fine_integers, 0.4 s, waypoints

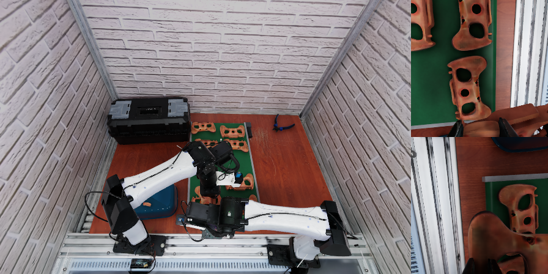R 66 52 162, 19 22 -96, 98 3 20, 13. L 168 30 194, -9 -26 -96, -99 -8 12, 30. Camera -110 72 900, 60 1 -80, 6 -100 4
6623,5207,16243,-21290,-22476,-4532,1264,16771,2951,19444,21287,-19375,1594,2997

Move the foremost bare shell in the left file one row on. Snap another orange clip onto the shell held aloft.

7511,2271,16240,-22615,-22663,-3919,0,15567,5912,18554,22161,-19864,200,0
